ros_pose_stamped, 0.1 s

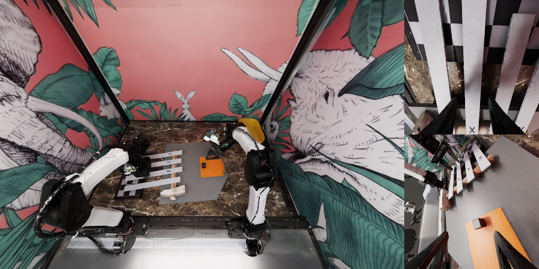R 330 -99 156, -27 76 -59, 77 -19 -60, 70. L 241 243 93, -1 -7 -100, 99 15 -2, 48. Camera -43 -67 796, 64 1 -77, 3 -100 1
right_pose: {position: {x: 0.3299, y: -0.0988, z: 0.1563}, orientation: {x: -0.765, y: -0.456, z: -0.087, w: 0.447}}
right_gripper: {position: 0.0702}
left_pose: {position: {x: 0.2411, y: 0.2431, z: 0.0932}, orientation: {x: 0.653, y: 0.756, z: -0.030, w: 0.020}}
left_gripper: {position: 0.0484}

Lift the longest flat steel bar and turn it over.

right_pose: {position: {x: 0.3298, y: -0.1001, z: 0.1591}, orientation: {x: -0.765, y: -0.448, z: -0.086, w: 0.454}}
right_gripper: {position: 0.0704}
left_gripper: {position: 0.0496}
